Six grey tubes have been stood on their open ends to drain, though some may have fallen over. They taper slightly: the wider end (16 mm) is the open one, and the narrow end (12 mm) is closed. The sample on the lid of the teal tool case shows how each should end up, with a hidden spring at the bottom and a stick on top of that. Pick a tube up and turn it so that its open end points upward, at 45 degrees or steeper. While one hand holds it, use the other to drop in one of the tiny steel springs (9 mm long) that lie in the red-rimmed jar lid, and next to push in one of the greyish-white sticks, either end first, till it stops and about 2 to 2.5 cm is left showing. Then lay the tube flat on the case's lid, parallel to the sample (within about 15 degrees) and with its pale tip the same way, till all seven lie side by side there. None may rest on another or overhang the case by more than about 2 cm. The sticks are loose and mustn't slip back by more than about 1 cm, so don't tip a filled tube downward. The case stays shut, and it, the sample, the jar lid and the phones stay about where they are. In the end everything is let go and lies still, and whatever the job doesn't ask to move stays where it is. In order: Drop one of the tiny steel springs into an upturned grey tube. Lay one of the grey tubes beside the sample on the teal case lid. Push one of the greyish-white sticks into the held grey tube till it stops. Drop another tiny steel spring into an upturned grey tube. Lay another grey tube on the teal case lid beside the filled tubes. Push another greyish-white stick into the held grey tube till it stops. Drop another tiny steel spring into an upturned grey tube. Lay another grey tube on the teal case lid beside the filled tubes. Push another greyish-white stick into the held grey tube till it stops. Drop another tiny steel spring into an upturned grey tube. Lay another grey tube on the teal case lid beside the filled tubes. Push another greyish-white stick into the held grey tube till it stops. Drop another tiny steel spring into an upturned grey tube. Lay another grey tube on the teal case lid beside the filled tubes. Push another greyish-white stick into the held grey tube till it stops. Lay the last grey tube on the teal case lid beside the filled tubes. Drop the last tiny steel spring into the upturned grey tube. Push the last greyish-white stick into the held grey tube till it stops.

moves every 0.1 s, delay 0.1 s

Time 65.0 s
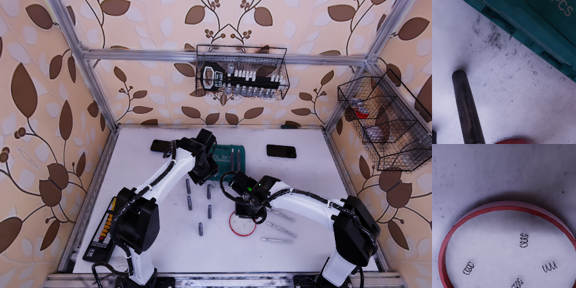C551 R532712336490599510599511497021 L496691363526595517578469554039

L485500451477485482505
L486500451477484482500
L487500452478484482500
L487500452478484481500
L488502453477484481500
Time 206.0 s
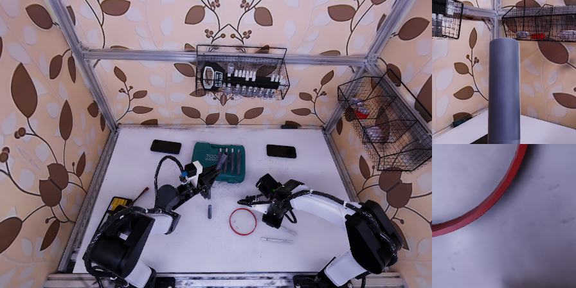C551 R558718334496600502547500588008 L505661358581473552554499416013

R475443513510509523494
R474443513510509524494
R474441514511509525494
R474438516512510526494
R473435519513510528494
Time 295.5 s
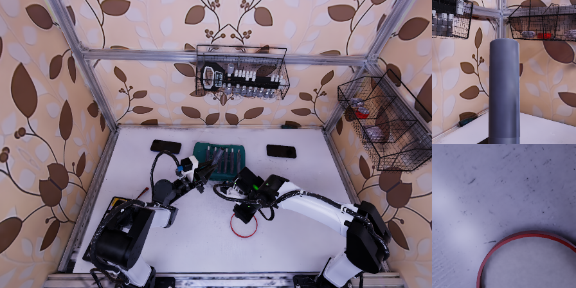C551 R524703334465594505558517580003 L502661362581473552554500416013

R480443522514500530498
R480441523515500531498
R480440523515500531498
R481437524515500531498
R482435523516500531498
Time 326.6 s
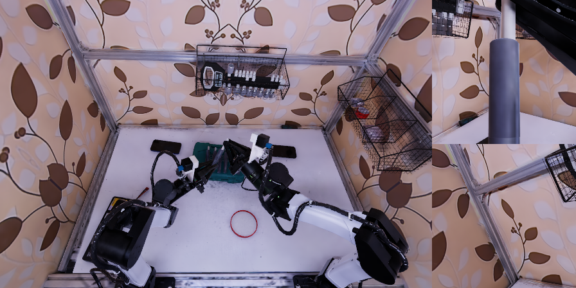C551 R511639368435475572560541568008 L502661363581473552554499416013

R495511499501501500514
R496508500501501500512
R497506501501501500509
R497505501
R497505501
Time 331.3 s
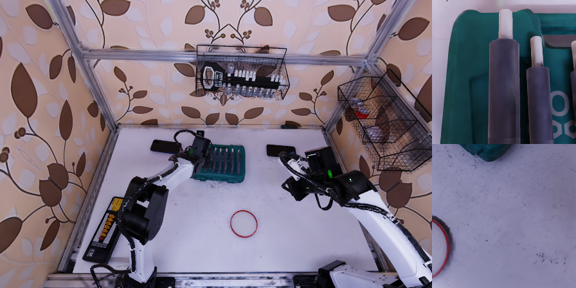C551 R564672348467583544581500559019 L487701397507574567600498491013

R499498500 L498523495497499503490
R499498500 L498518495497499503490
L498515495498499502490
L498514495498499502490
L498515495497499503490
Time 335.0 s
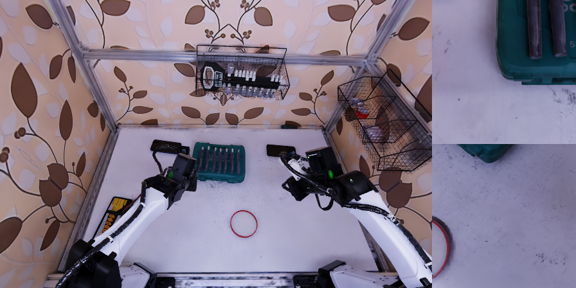C551 R564672348467583545581500559019 L475684362505575566600500492036

L494494485
L493494486
L494495488
L495496491
L496497493
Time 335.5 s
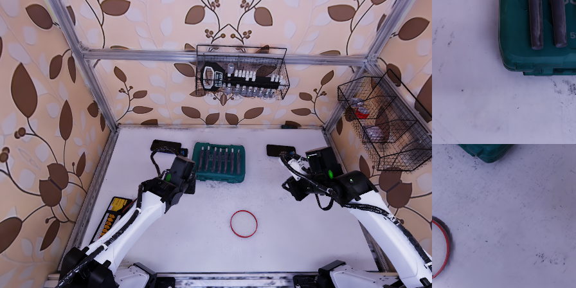C551 R564672348467583545581500559019 L474683359505575566600500492036

L496497493
L496497493
L496497494
L497497495
L498498497
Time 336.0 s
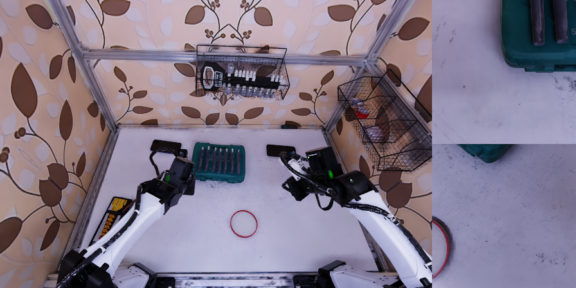C551 R564672348467583545581500559019 L474682358505575565600500492036

hold
hold
hold
hold
hold
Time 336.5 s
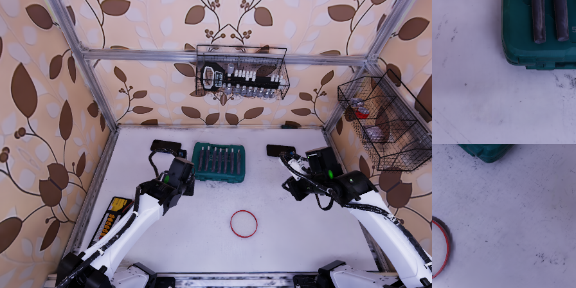C551 R564672348467583545581500559019 L473682357505576565600500492036

hold
hold
hold
hold
hold
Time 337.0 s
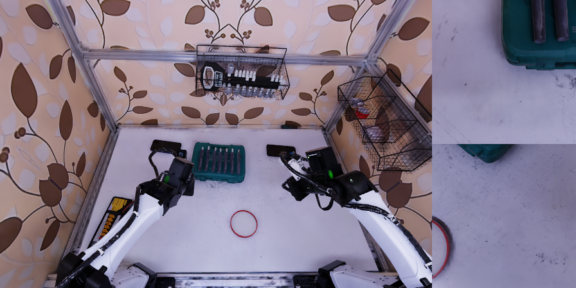C551 R564672348467583545581500559019 L473682357505576565600500492036

hold
hold
hold
hold
hold
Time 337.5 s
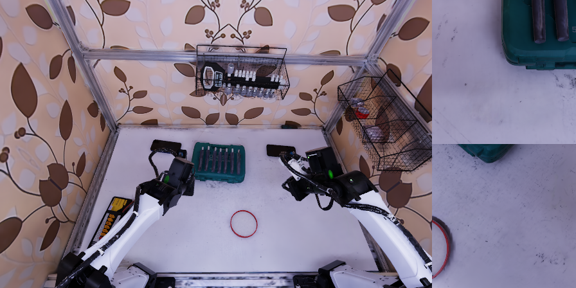C551 R564672348467583545581500559019 L473682357505576565600500492036

done
